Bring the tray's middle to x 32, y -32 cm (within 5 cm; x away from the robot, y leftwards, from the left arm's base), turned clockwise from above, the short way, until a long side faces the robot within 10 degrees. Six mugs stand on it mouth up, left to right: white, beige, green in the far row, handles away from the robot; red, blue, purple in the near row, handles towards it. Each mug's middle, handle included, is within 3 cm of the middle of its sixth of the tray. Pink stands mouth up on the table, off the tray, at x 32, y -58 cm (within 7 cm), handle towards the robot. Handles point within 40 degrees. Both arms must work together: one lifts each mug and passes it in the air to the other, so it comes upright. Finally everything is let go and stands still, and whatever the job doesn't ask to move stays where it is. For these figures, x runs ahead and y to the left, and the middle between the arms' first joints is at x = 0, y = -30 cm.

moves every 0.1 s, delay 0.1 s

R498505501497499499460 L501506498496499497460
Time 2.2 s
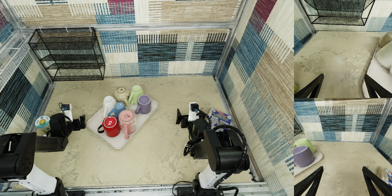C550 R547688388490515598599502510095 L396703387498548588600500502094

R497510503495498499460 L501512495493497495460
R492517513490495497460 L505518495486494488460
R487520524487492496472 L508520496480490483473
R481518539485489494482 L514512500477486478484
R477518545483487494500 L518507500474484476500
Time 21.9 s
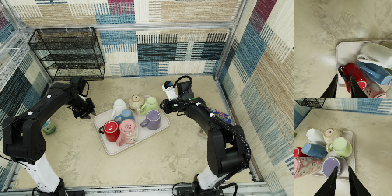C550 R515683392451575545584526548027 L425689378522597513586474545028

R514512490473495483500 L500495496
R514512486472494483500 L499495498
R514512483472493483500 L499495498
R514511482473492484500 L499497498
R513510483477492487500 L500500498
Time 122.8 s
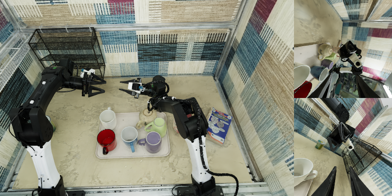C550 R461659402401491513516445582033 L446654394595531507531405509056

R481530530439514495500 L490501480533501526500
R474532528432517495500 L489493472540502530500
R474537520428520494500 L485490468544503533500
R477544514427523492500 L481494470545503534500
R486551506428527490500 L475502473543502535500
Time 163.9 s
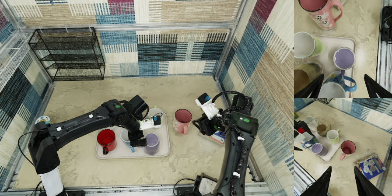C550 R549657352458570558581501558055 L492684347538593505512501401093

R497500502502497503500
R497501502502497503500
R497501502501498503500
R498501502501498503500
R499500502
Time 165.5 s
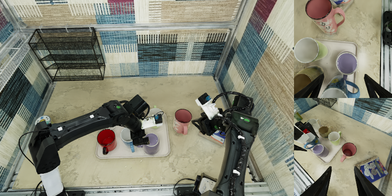C550 R548657353454568558579502561055 L496686349542590508512504401093

L517548497497500501500
L516546498
L511538497498499501500
L507532495497499502500
L503522496498499502500
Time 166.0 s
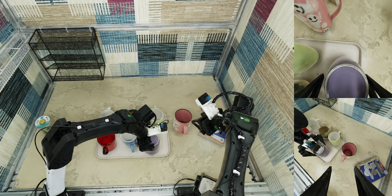C550 R548657353454568558579502561055 L502702349540591505510501401093

L500515496
L498509496
L497507495
L497507495498498502460
L496507495498498502460
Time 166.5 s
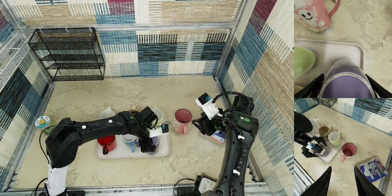C550 R548657353454568558579502561055 L503704349541591505510501401084

L496507496498498502460
L496507496498499502460
L496507496499499502460
L496507496
L496507496
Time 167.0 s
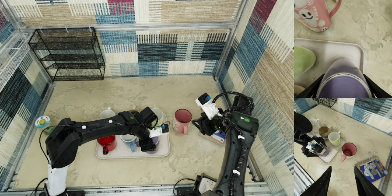C550 R548657353454568558579502561055 L503704349541591506512501401085

L494508494498500503490
L492508493497500504490
L491499490496499506490
L490491487494499509490
L503471492496496505490
L518450500498494499490
L532439515501485486490
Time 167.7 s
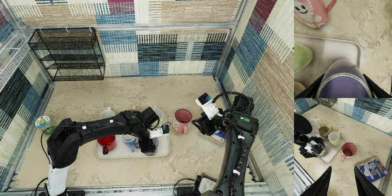C550 R548657353454568558579502561055 L503701346534594502514497401085

L539433526504476476490
L529442529500465469490
L522441530498459463490
L514434529495455457490
L512422531494454451490
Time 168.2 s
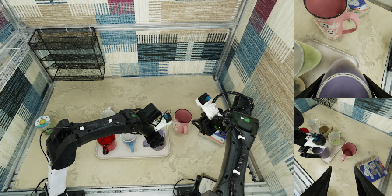C550 R548657353455568558580502561055 L509694351550585515549486414085

R498499500499501502500 L510413532493455445490
R497498500499502503500 L506408533492456442490
R488495504495503511500 L499406529490460439490
R479491508491504519500 L495403525489463437490
R462486513485502528500 L487400520488467434490
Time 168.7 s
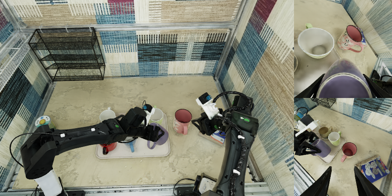C550 R546658353452568556581510558055 L506684354571561535570444455085

R447477516481501534500 L482396516488470432490
R436472516475499537500 L474393510487474429490
R430470513471498538500 L468392505487478427490
R426469506466497535500 L460392499487483425490
R423470500462496533500 L453393494487486424490
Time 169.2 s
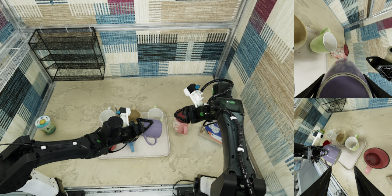C550 R523654357425559529565559547055 L495672353581525552531405498085

R425473494460494527500 L448400488489491428490
R427476489460493522500 L444407483491494432490
R440479487469492516500 L450420484496496444490
R451482487477492511500 L457432486500498454490
R470484492487495508500 L471439492504498466490
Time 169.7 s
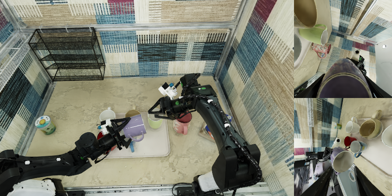C550 R497651353412548495546587517055 L479661346579492561474406521085

R481484496494497506500 L479446496507498475490
R490486499498499505500 L485447498509498480490
R493486500501498505500 L487449499511498483490
R493486500502498505500 L488452499511498485490
R493487500503498505500 L488454499511498486490
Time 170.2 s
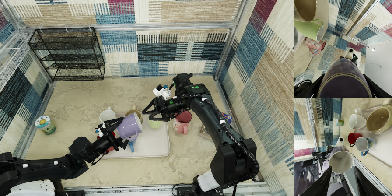C550 R494650352411546491545589510055 L477659345578486562465409524085

R494487500503498504500 L488455499510498486490
R495489500503498503500 L490458499510498487490
R497492500502498502500 L493466498508499490490
R498497500 L497477499506499493490
L499485500504499496490
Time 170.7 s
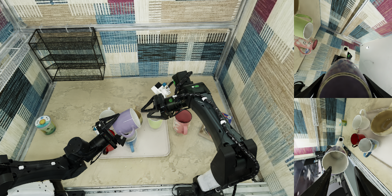C550 R493647353410542490541590513055 L474650345575474561456412517085

R500502499 L500489501502500497490
L501494501
hold
L501503500
L501503500
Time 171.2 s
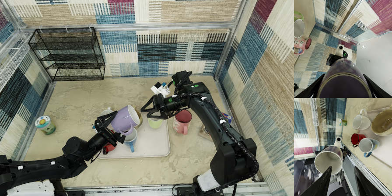C550 R492647353410542490541590513055 L474646346573470561453413514085

L501503500
L502503500
L502503500
L502503500
L501503500
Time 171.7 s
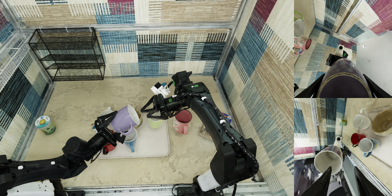C550 R492647352410543489541590513055 L474647346573470562453413514085

L501503500
L501503500
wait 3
R499499502500501501500
R498498504500502501500
R491500504501504502500
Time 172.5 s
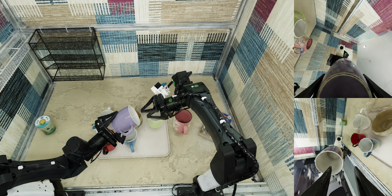C550 R492647353410542490541590513055 L474647346574471561453413515085

R484501503502505502500
R476508496501504502500
R471511492502503501500
R474513491501502500500
R480512493500502500500
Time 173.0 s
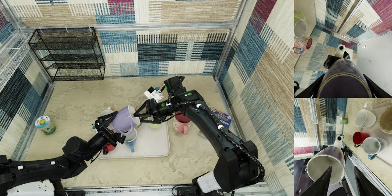C550 R483651347410541487540591513055 L474647346574471561453413515085

R490506500501503500500
R496502503502504500500
R500499504502504500500
R501499503502503500500
R501500502502503500460
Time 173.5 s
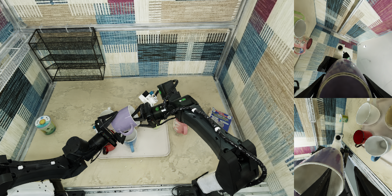C550 R480653346410542487540591512055 L474647346574471561453413515085

R501500502502503500460
R501500502501503500464
R501499502501502500484
R500498502502500501490
R498493502507498503493 L498496500498500496490
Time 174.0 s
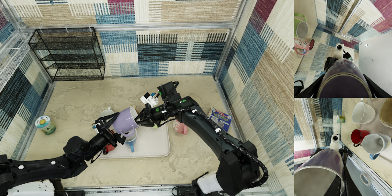C550 R481655346411544489544590505007 L475649345575473560458410513085

R498492502508497504494 L497495500498500495490
R498492502507497504494 L497495500498500495490
R498492502507497504494 L497495500498500496490
R498492502507497504494 L497495500498499496490
R498492502507497504494 L497495500498500496490
R498492502507497504494 L497495500498500496490
R498492502507498504494 L498496500498500496514
R498493502507498503494 L498496500498500496510
R498493501506498503494 L498496500498500496509
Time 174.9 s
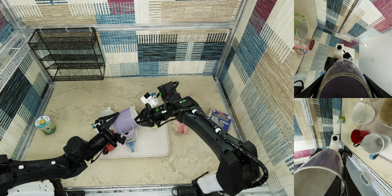C550 R480653347409541491539590518007 L473646346572469562450414515093

R502503498493502498494 L503505499501500504500
R504512497485505494494 L507512499502500509500
R504514497483505493494 L507514499503500511500
R504514495483505493494 L506514500504499512500
R504514495484504494494 L505514500504499511500
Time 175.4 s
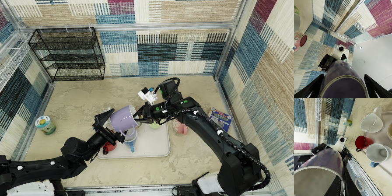C550 R479651347408539491536590524007 L473644346571467562446418518093

R508510497486503495494 L499516496504498511500
R511507499487501496494 L493517491503498510500
R514505505489503495494 L486520486503498510500
R516502511491504495494 L481521483504497510500
R518512513494508487494 L487527493508495520500
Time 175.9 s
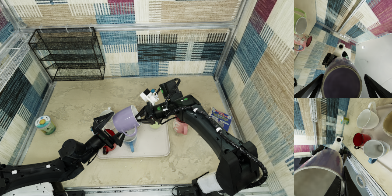C550 R483652349410542490540590518007 L469646342573469561450415517094

R519524512496510480494 L496536505511492531500
R529539510499512467494 L501547522516489547500
R539549511502513457494 L502553533519487560500
R552549509505512448494 L495545539523489566500
R562547505506509443494 L489541538524492570500
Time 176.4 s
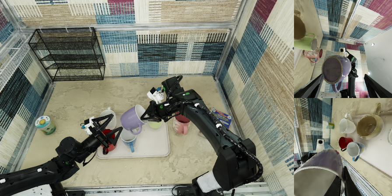C550 R492663356429570504570569518007 L466653349573489568488401496094

R570537500506506441494 L479544534522497572500
R575527498506503441494 L473547528519501574500
R566515496504502450494 L467547520515507573500
R556506496503501458494 L464544512512511571500
R540502495501501471494 L459542503509516568500
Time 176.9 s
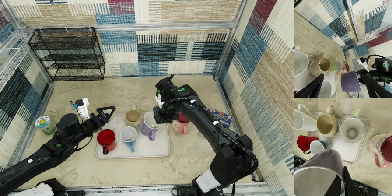C550 R512672358480597516596516524007 L454658364562523575559423475094

R527500495500502480494 L457541495506520566500
R519500494499503487494 L455537486502524562500
R513500494498503491494 L455532479500527559500
R511500494497504493494 L458525477498526550500
R510500494497504494494 L461520477496525542500
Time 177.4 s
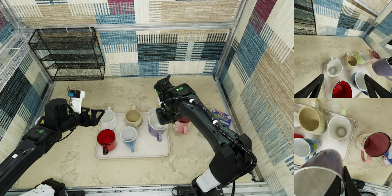C550 R516672358492598517596504526007 L435659365548553570588477458094

R508501494497504495494 L471516481496519531500
R506501495498504496494 L480512485496515522500
R503501497499503498494 L492514487496512514500
L496514490496509509500
L499514493496507507500
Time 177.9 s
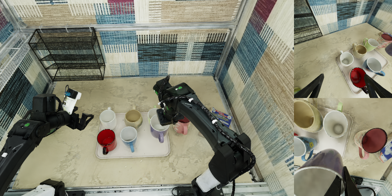C550 R518672356497599515597499523007 L427659362542564565585497448094

L499512495496506506500
L499511496496505505500
L499510496497505504500
L499509497497504503500
L500505497499503502500
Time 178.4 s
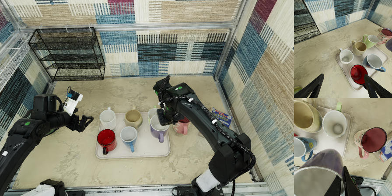C550 R518672356497599515597499523007 L427661361542567562583499445094

L501504498
L501502499
hold
hold
R500501503501501499494
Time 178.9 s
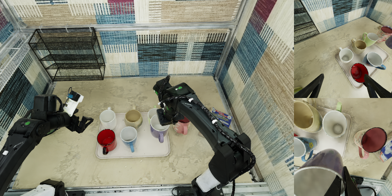C550 R518672356497599516597499523007 L427661361542567561582500443094

R500503505502502498494
R497512510503502498494
R493522513503502498494
R493537511502502498494
R496547508
R499551504
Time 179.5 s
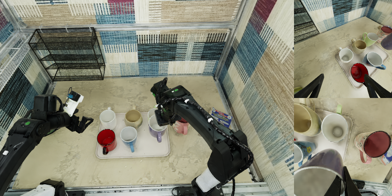C550 R516681359499599517598497522007 L427662361542568560582499443094

R500550504501501499494
R501544502500501499494
R502538501500501499494
R502529501
R502523501
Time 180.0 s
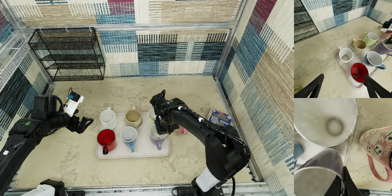C550 R517697358501599515598496522007 L427662361542568560582499443094

R503518500500501499494
R503517499
R505515497498501498494
R505513496498501497494
R505510496498501497516
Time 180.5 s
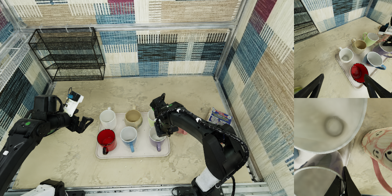C550 R517700358501599516598496522007 L427662361542567561582499443094

R505508496498501498516
R506508496498501498513
R506508494497500497500
R507508494497500497500
R507508493497500497500
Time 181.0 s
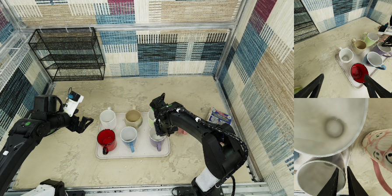C550 R517701359500599517598496521021 L427662361542567561582499443094

R506507494497500497500
R505505496498500498500
R507499492496500497500
R510495487494500496500
R507478488495500496500
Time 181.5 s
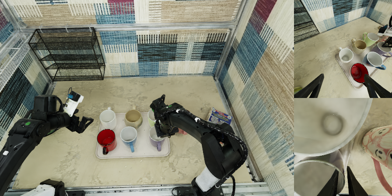C550 R518702357502599514598495521021 L427662361542567561582499443094

R505461491496500497500
R496450503502496503500
R489448511507493509500
R488451513512486516500
R487452515516479522500
